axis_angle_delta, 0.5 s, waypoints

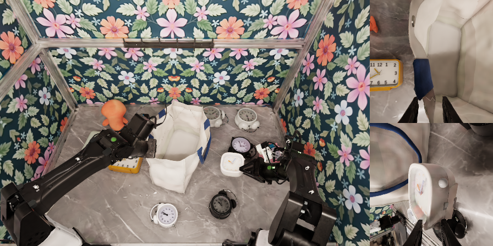R 261 -286 148, 34 69 -64, -6 -66 -75, 24. L 317 73 222, 52 -20 -83, -18 -98 12, 29. Camera -124 -57 900, 64 0 -77, 0 -100 0

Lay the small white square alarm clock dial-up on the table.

right position: 0.6 0.2 -9.6; rotation: 0.64 0.42 -0.65 17.9; gripper: 0.0
left position: -0.3 0.1 4.8; rotation: -0.83 -0.52 -0.19 0.5; gripper: 3.0
